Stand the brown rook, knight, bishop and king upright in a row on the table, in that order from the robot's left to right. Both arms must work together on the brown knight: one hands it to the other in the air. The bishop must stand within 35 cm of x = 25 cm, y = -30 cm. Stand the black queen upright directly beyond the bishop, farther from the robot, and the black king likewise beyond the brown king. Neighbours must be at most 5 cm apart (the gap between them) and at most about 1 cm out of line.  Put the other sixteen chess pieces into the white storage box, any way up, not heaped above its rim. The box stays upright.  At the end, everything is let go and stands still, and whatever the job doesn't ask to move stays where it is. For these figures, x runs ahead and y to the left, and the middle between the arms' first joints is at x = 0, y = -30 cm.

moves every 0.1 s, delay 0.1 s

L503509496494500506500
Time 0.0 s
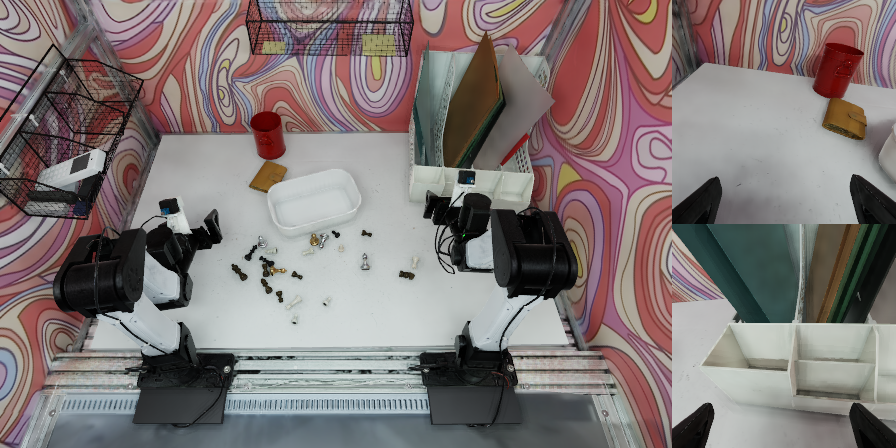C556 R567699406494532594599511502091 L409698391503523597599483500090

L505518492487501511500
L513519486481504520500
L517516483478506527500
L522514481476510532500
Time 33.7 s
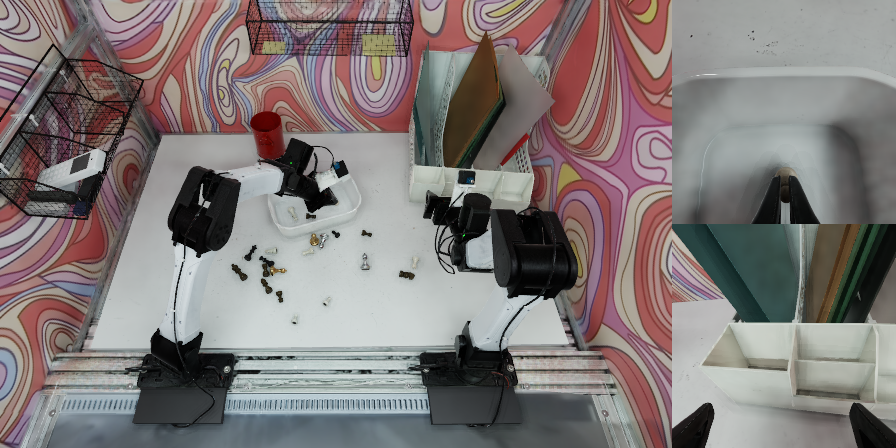C556 R567699406494532594599511502091 L495716413563575520531499405008

hold
hold
L499501499500500501521
L498502498499500501521
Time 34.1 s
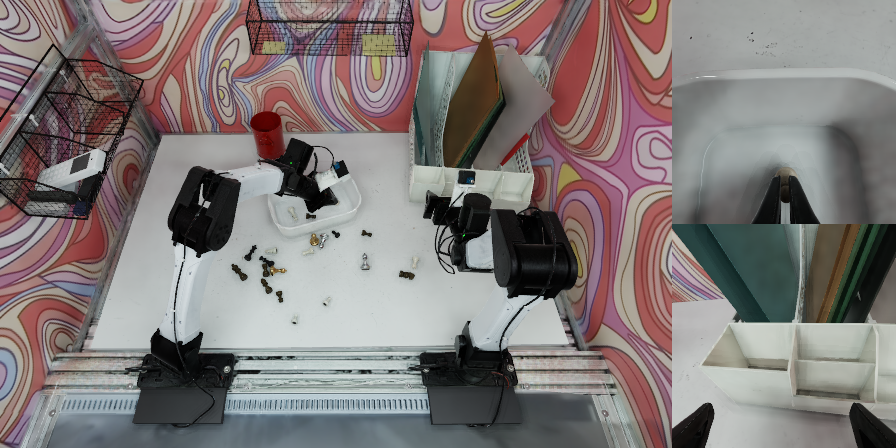C556 R567699406494532594599511502091 L495716413563575520531499405014

L497489496498499502514
L496476495496498502500
L494456495495493504500
L492435499496487505500
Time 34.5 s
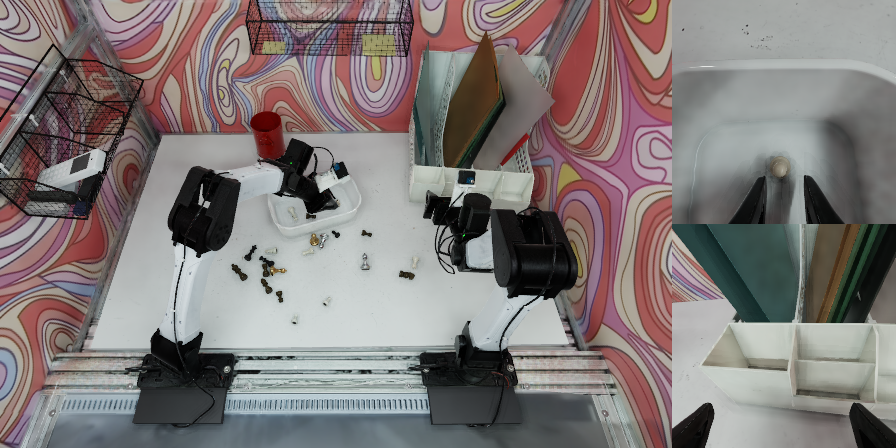C556 R567699406494532594599511502091 L494716411562577517532496405028

L487431488494466509500
L481437474491448513500
L479455453490432514500
L474473442490422514500
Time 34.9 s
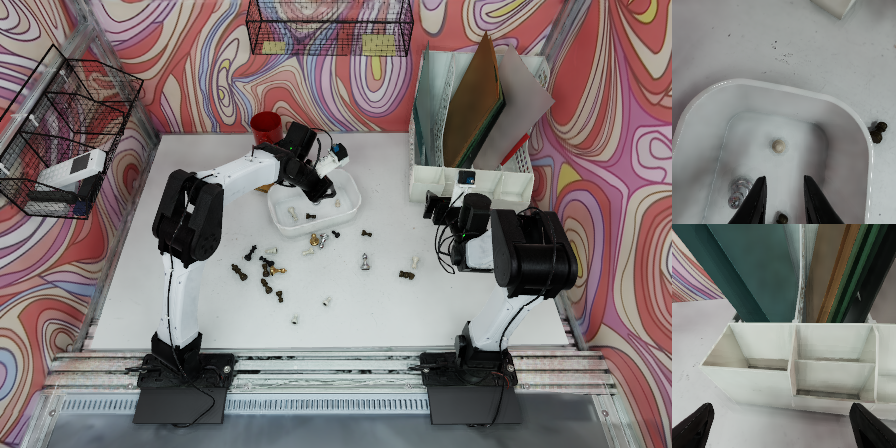C556 R567699406494532594599511502091 L493697405547583531562495422028

L467488439496415511500
L461491442504411508500
L462494447514416504500
L465493449523420501500
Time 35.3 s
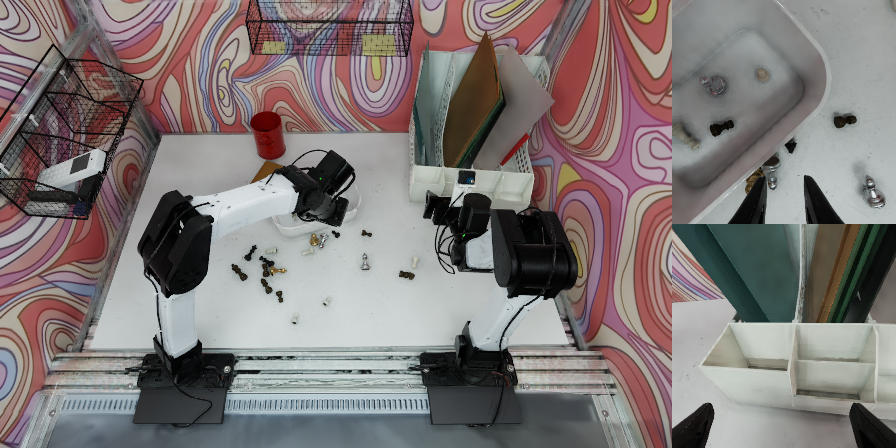C556 R567699406494532594599511502091 L493697383510589545598500479028

L471507463524438500500
L475520477523453500500
L471527499516469503500
L469528517510481505500
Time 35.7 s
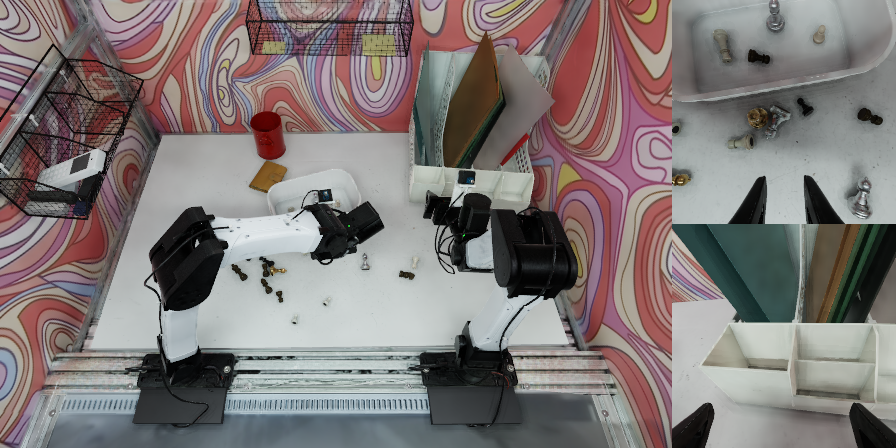C556 R567699406494532594599511502091 L490704370487582556597500523028

L475513520509489505500
L483500516508493504500
L490494509508496504500
L491494505506497504500
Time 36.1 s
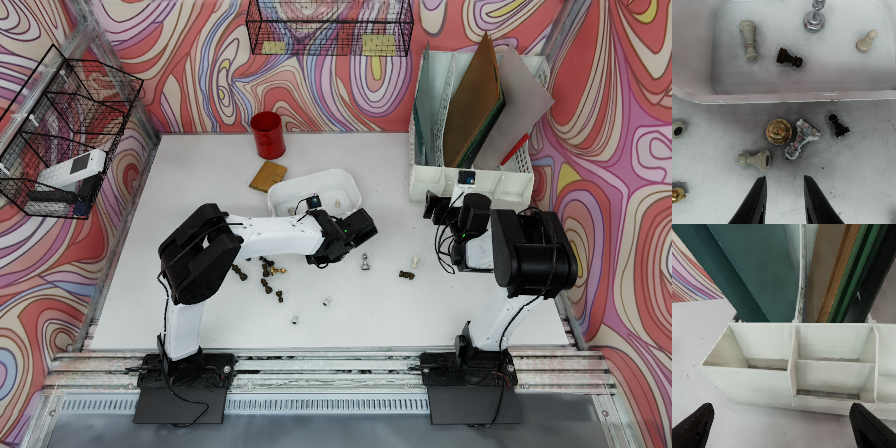C556 R567699406494532594599511502091 L486709375482581556595499531028

L490495504506497505500
L489495503505497506500
L490496503505498505500
L491497501503498505500
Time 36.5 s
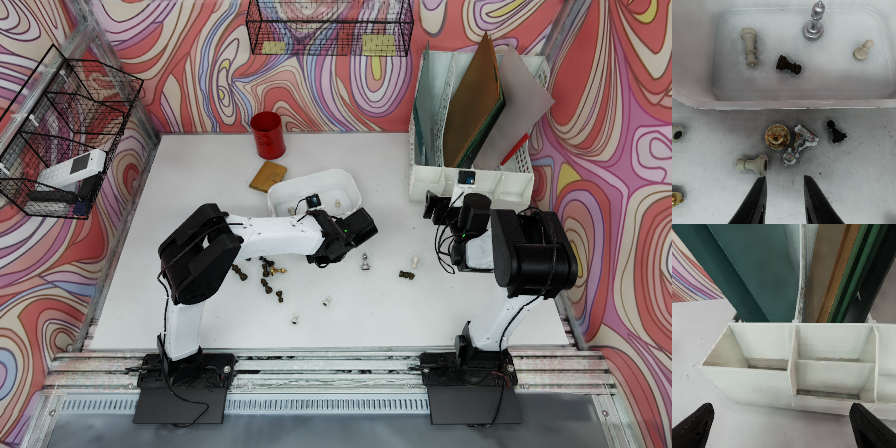C556 R567699406494532594599511502091 L485708376481578559595499533028

L494499500502499504500
L497499499
hold
hold
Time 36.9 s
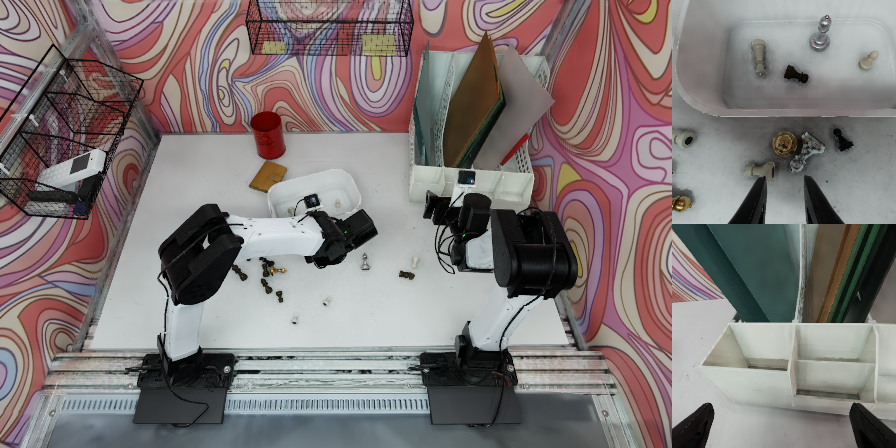C556 R567699406494532594599511502091 L484707376478576561594501534028

hold
hold
hold
L500505510500501499500
L499510519500502498500
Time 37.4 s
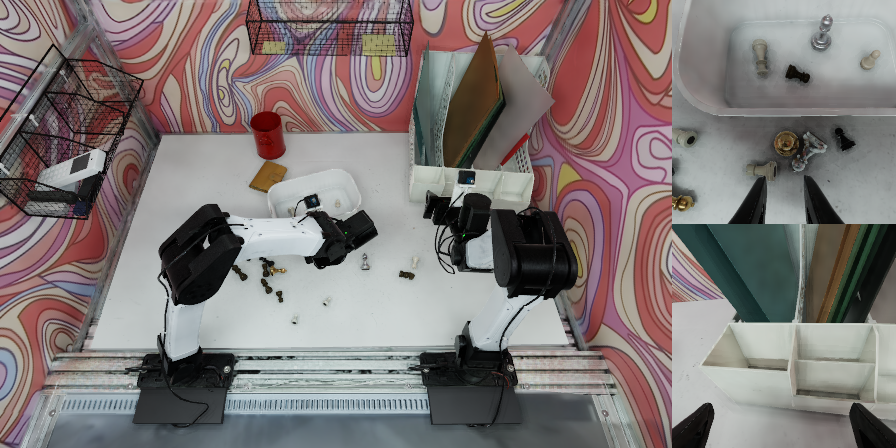C556 R567699406494532594599511502091 L484708376477576561594501533028

L496517523
L494523523500501498500
L496519515499501498500
L501513508499501498500
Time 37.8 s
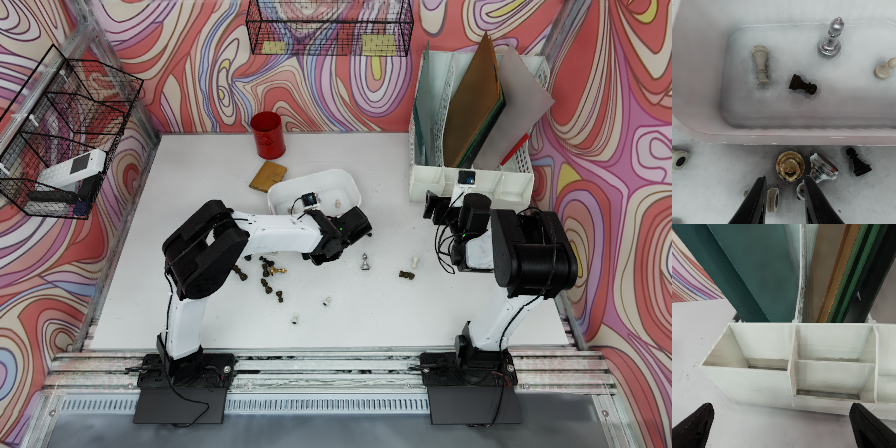C556 R567699406494532594599511502091 L480713382475576561594503534028

L504505505499502497500
L505502504499502497500
L504502503499502497500
L504502501499502497500
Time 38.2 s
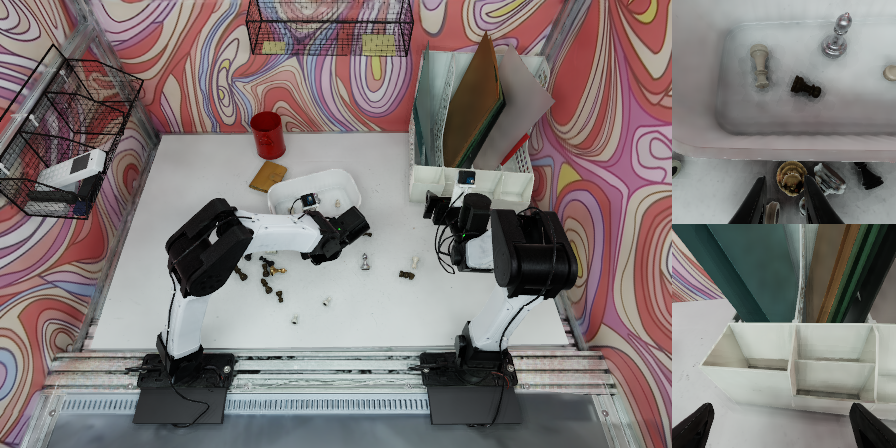C556 R567699406494532594599511502091 L480714383476575561594503534028

L504502501499501497500
L504502501
L504501501
L503500501
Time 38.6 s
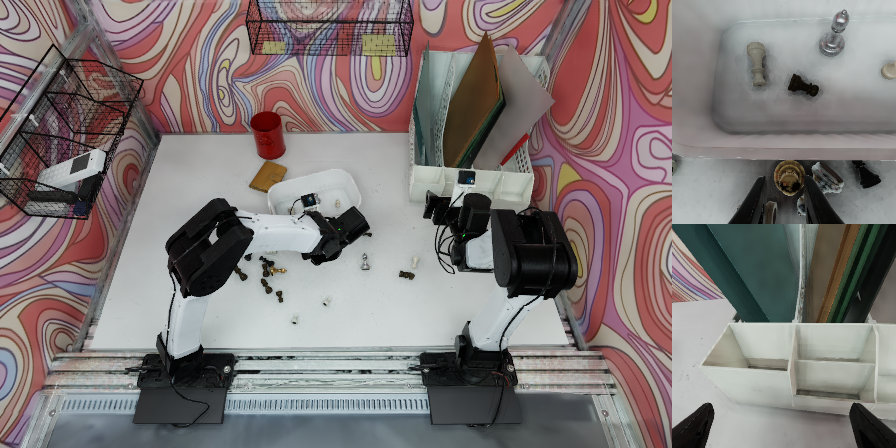C556 R567699406494532594599511502091 L481715383477576561594502533028

hold
hold
hold
hold
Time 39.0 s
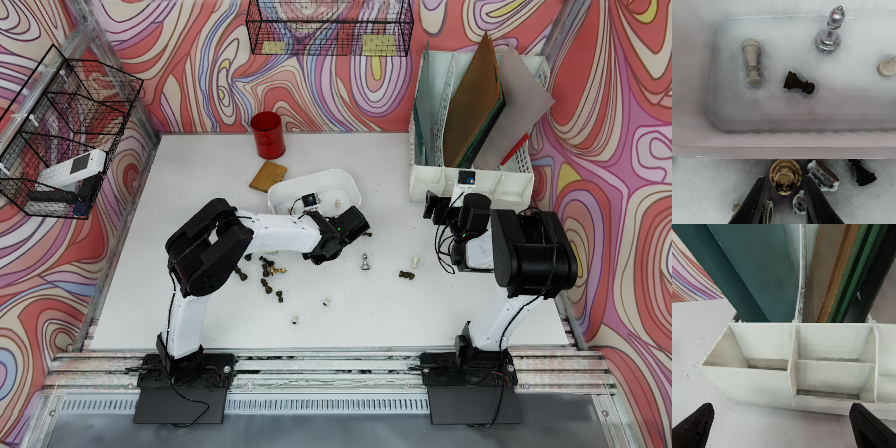C556 R567699406494532594599511502091 L481715383478577560594501533028

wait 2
L500499501500500500479
L500499501500500500479
L498499500500500501489
L498499499499500501495
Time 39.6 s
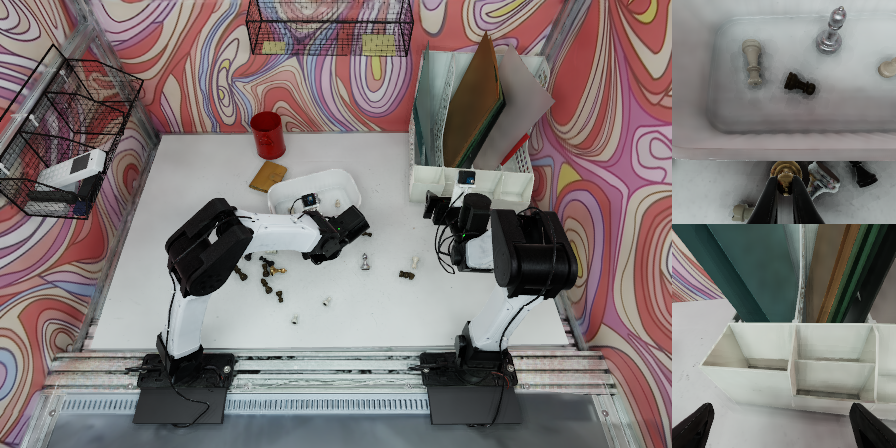C556 R567699406494532594599511502091 L481715383478577560594501533012

L497490491499499503495
L497481483498499504495
L498456478497500504490
L501432477498501503490
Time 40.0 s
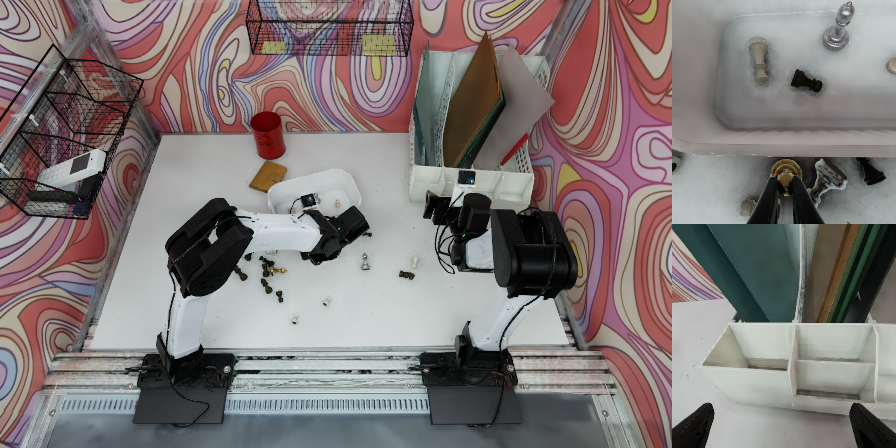C556 R567699406494532594599511502091 L480714380475578557594506533012

L503410492499504500490
L500403505499506498490
L489422527496509498490
L479444543493513499490
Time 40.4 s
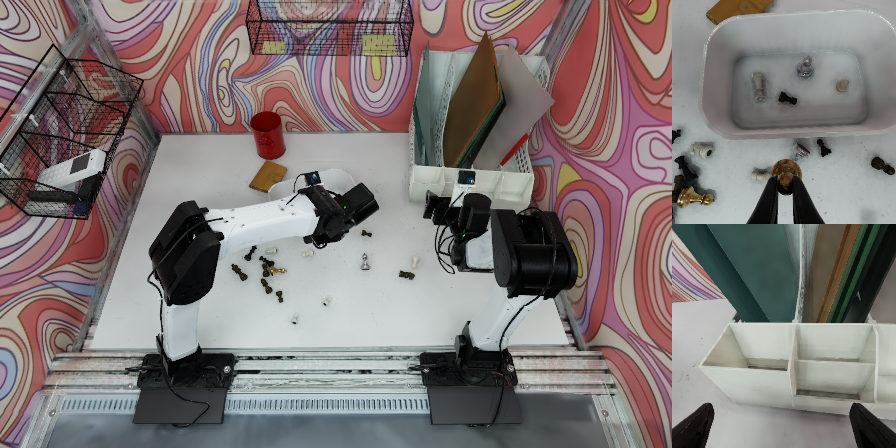C556 R567699406494532594599511502091 L485686383482578560596500528012

L471477559492514499490
L473498567493516498490
L484528559495515497490
L495551551497514496490
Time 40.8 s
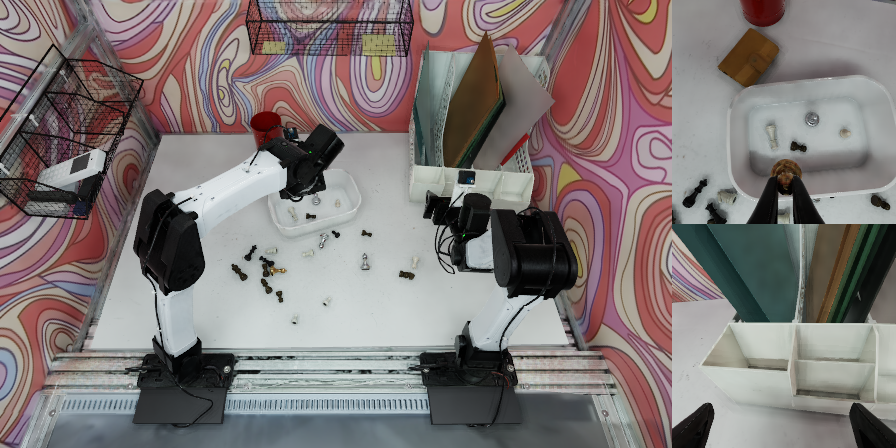C556 R567699406494532594599511502091 L470682404487582555597500523012

L503567531499511497490
L509573516500508498490
L510558506500505498490
L509541505501503498490
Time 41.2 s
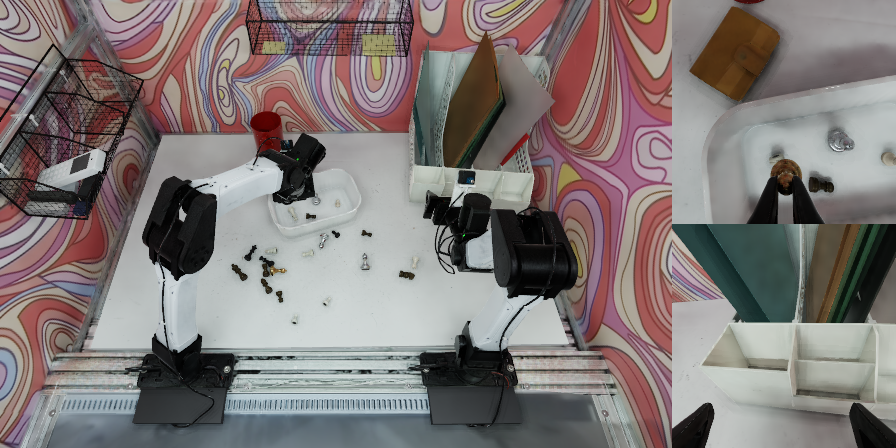C556 R567699406494532594599511502091 L467706408488586550599504516012

L509518506503502497490
L508505507504502497490
L506503504502501498490
L505503502
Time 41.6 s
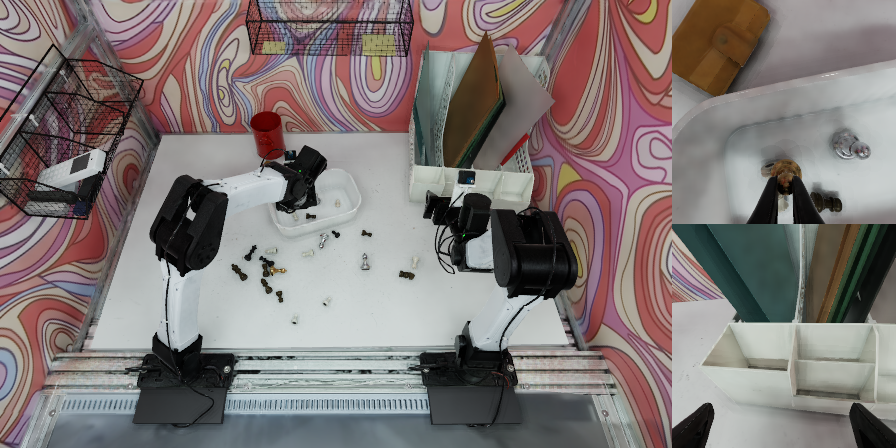C556 R567699406494532594599511502091 L469710410490585551599502515012

L505504501
L504504501
L503504501
L502503500
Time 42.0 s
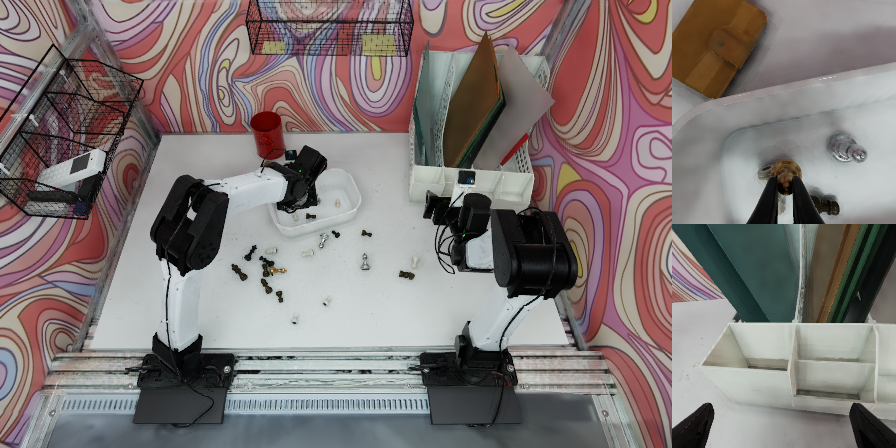C556 R567699406494532594599511502091 L469710410491585552599501515012

L502502499
hold
hold
hold
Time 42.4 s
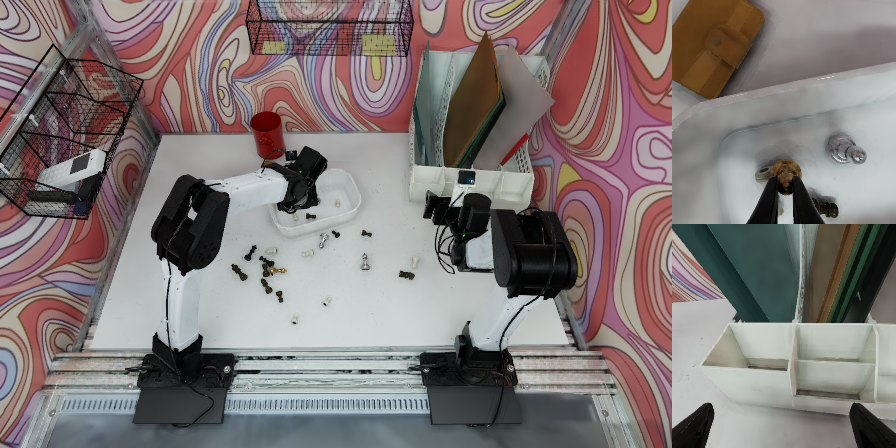C556 R567699406494532594599511502091 L469710410491585552599501515012

L500501498499500500527
L499502496499500501527
L497490494497500502520
L496477492496501502500
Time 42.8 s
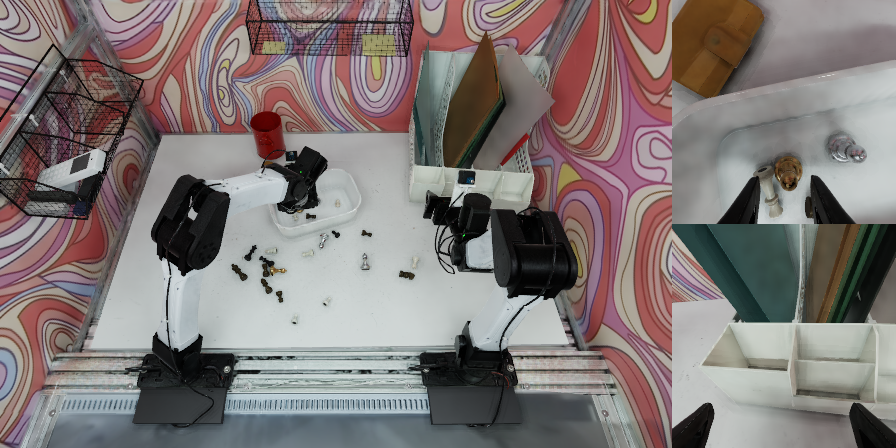C556 R567699406494532594599511502091 L469711410491585551599501515037

L498459485494503503500
L502442480494505502500
L511443457490511503500
L517450436486517504500
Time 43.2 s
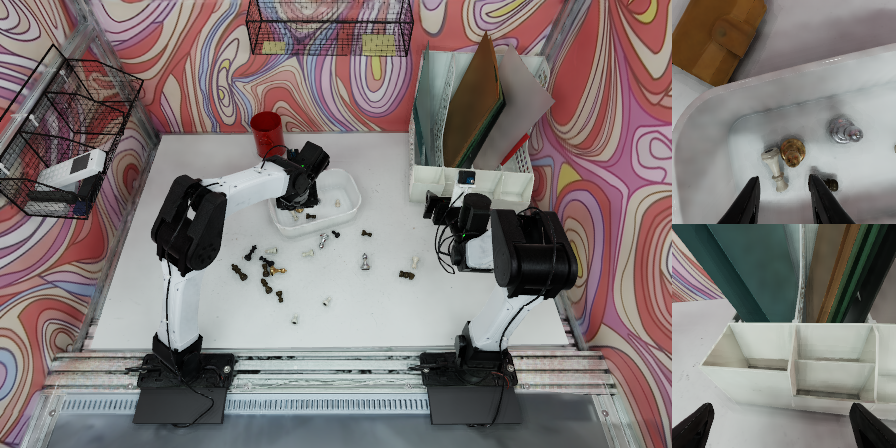C556 R567699406494532594599511502091 L470703405490589545599506511037

L521468417482522505500
L522484410479525505500
L518496407478525505509
L514503406477525504509
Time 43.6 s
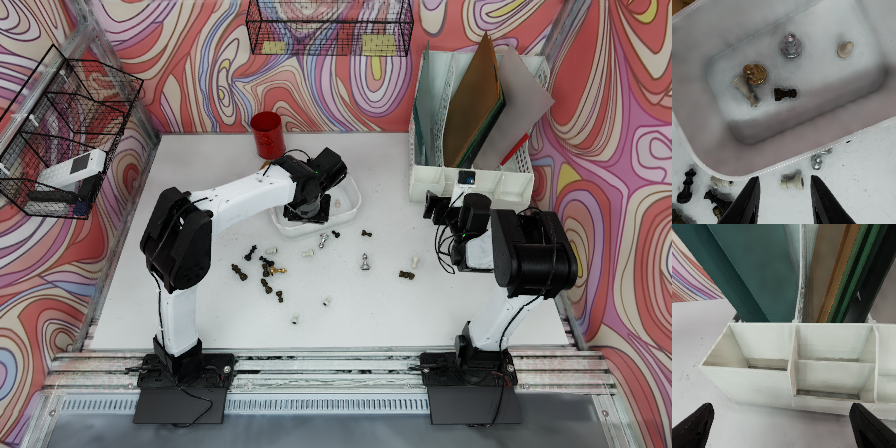C556 R567699406494532594599511502091 L481698380496595531598510484041

L514506407477525502505
L516505409478525500500
L517508418482523498500
L517510427485521496500
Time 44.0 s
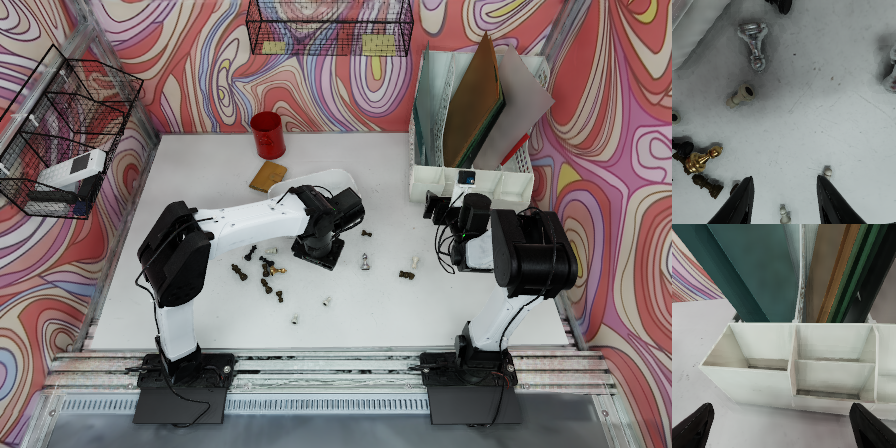C556 R567699406494532594599511502091 L487704352498599510590506456045

L510519450490514496500
L507525473495507495500
L504525491498502495500
L503524499500500496500
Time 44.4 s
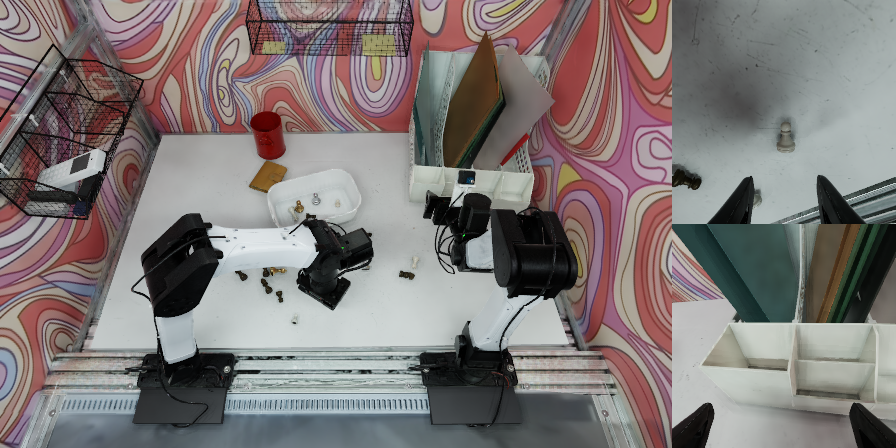C556 R567699406494532594599511502091 L488714337498600501583502445045

L502520501500500498500
L500519501
L501513505
L502507508499500501500
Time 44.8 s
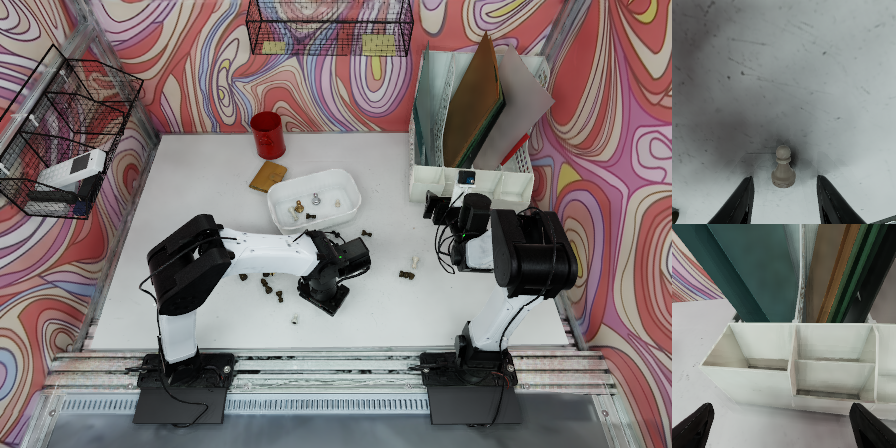C556 R567699406494532594599511502091 L488721338499600501583501445045

L502502507
L502498506
L499498504
L499498503
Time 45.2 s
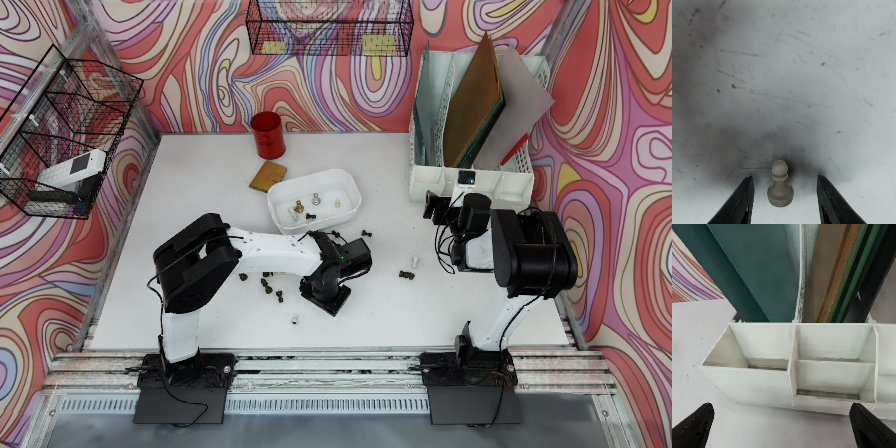C556 R567699406494532594599511502091 L489722338499600500583501444045

L499498503
L499498503
L499498503
L499498502
L498498501
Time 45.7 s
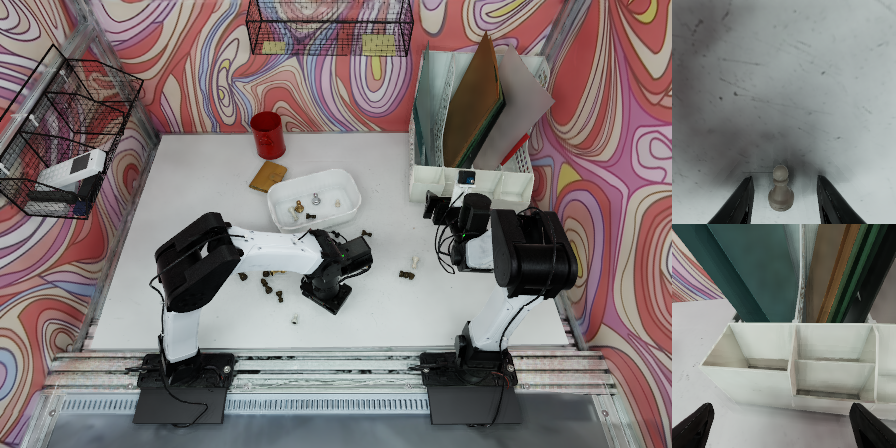C556 R567699406494532594599511502091 L490722339500600500583500444045

L499498500
L499498500
L499498500
hold
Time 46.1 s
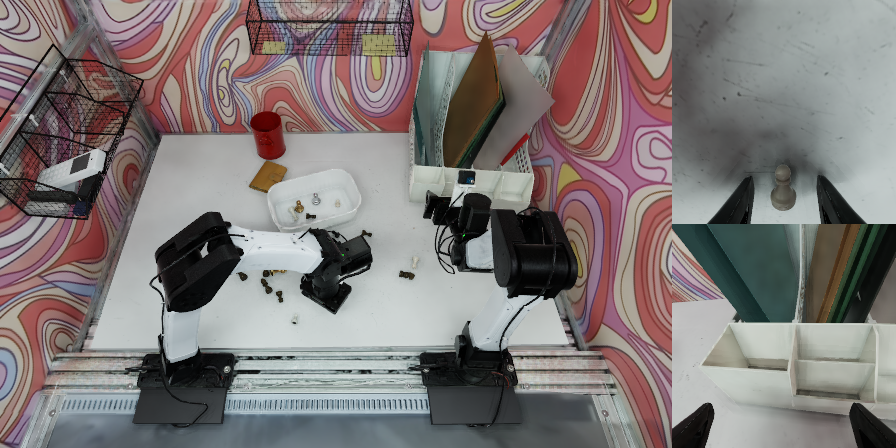C556 R567699406494532594599511502091 L489722339499600500583501444045

hold
hold
hold
hold
L500499500500500499463
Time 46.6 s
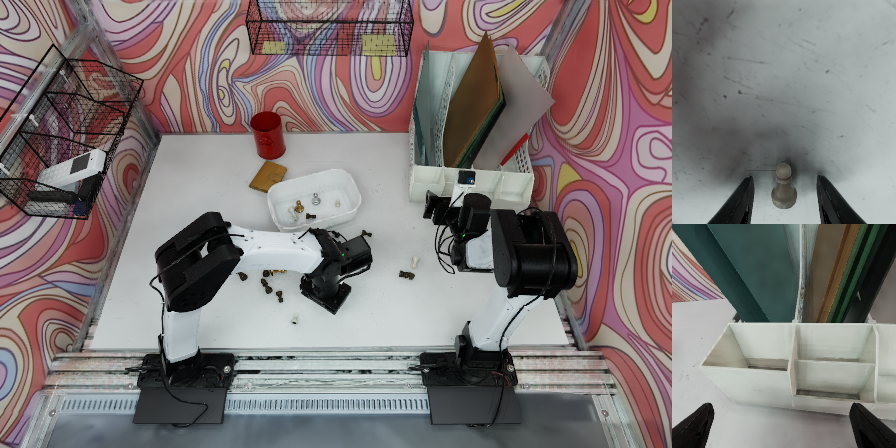C556 R567699406494532594599511502091 L489722339499600500583501444045

L500499500500500499463
L499499499500500500481
L498499498500501500494
L497487501499506499494
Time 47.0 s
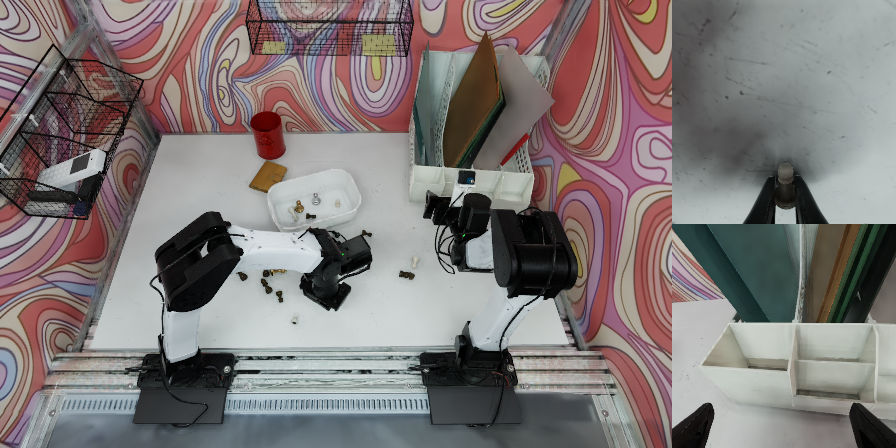C556 R567699406494532594599511502091 L489722339499600500583501444015

L496474505498511498494
L498456527499522491490
L502441548500532484490
L503437565503539478504
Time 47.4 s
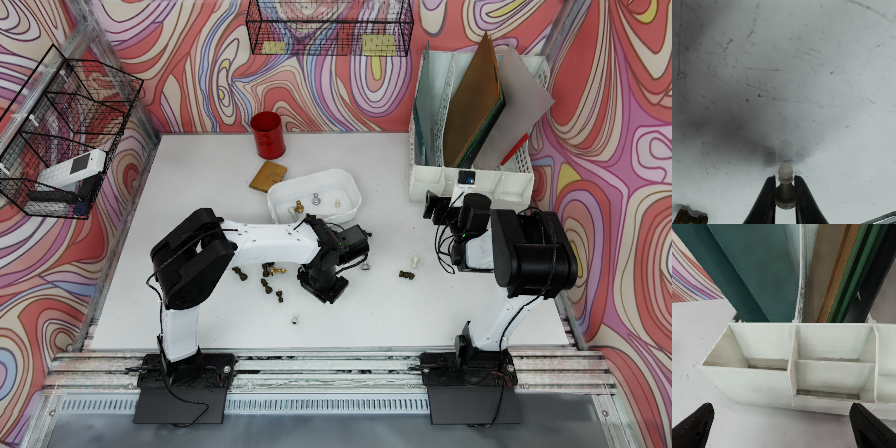C556 R567699406494532594599511502091 L488713347503600498575497433015

L502441569504543476500
L501450567506547476500
L503456566508549476490
L506472571512549476490
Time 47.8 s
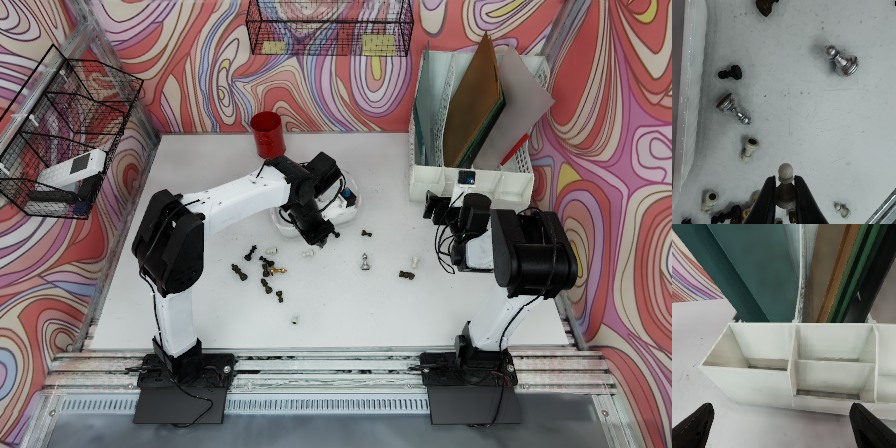C556 R567699406494532594599511502091 L486694376527596502545490411015

L507484575514548476504
L508510568515541478500
L510530561516534480500
L511556535511524486490
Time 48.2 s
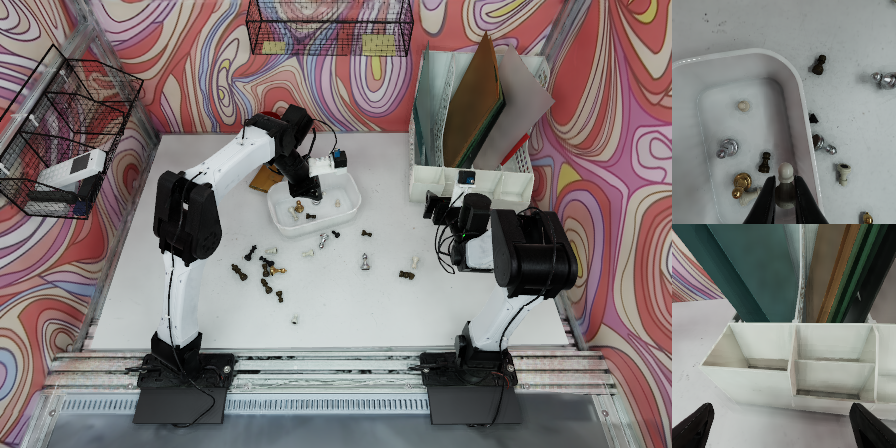C556 R567699406494532594599511502091 L483695402545589503511497401015

L515570522508516489490
L516562506504510492504
L512550499500506494500
L512527500501504494500
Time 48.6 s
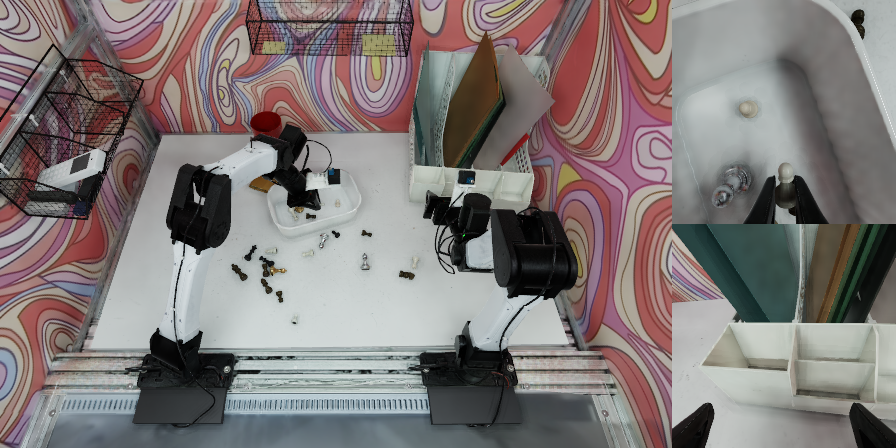C556 R567699406494532594599511502091 L483716405547588498500498400015

L512510502502503493490
L512503501502503493490
L510502499500502494504
L509503497499502495500
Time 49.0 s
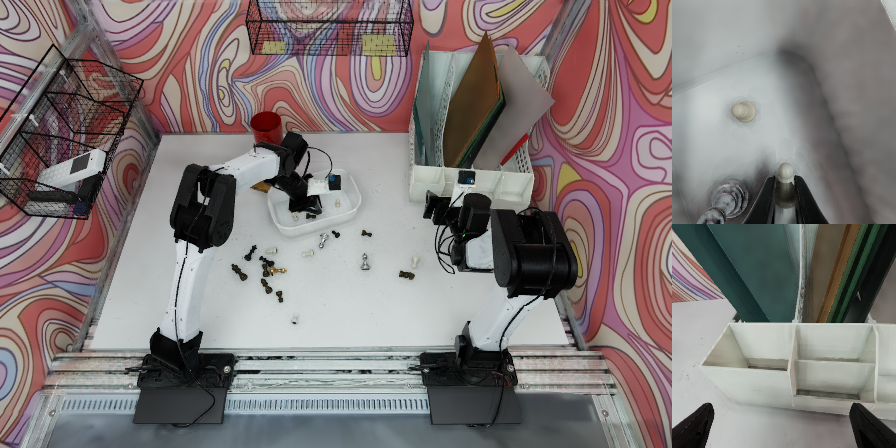C556 R567699406494532594599511502091 L484718407549587500499501400015

L509503496499502495500
L507504496499502496490
L505504496499501497490
L504502498499501499504
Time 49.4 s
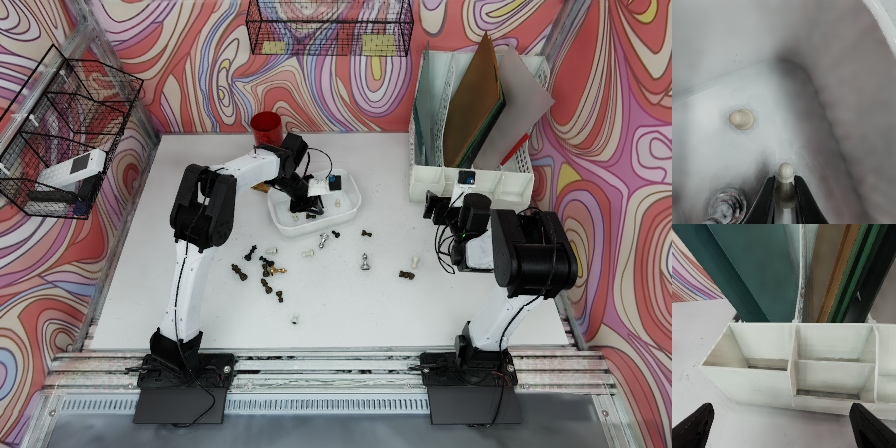C556 R567699406494532594599511502091 L485718406552585499498500400015

L503501499
hold
L501499500500500500490
L500497501
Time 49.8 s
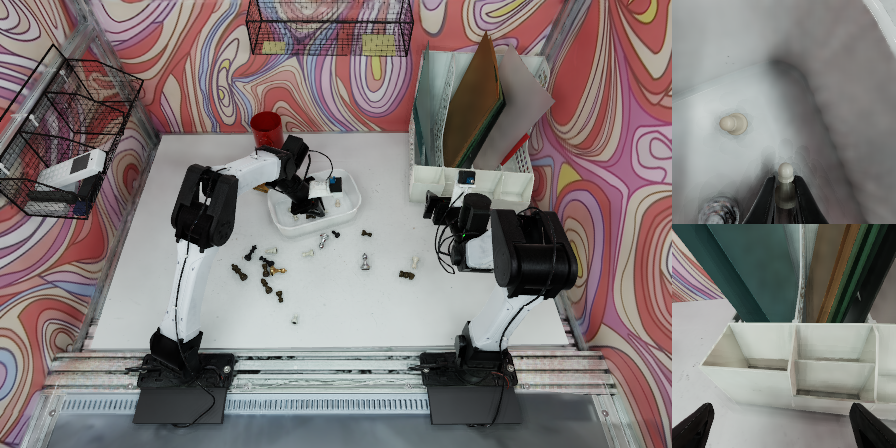C556 R567699406494532594599511502091 L486720405552585498497499400015

L500497502501500500504
L500497502
L500497502
L500497501501500500490
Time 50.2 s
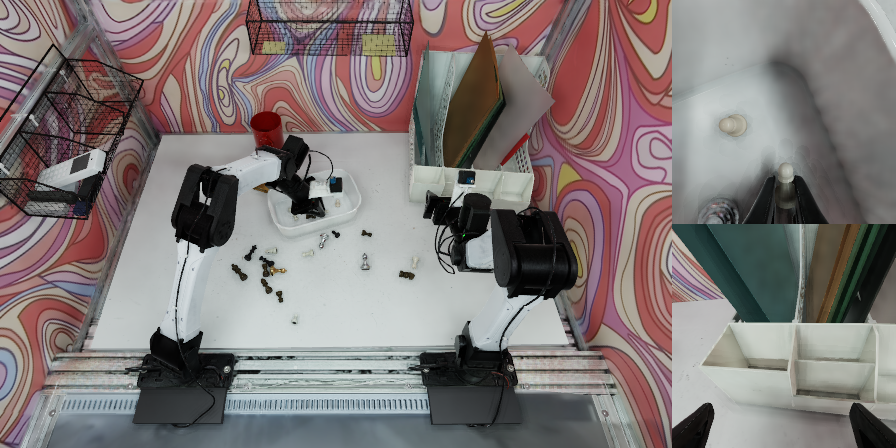C556 R567699406494532594599511502091 L486719405552585498497499400015

L500498501
L499498501500500500504
L499498501
hold
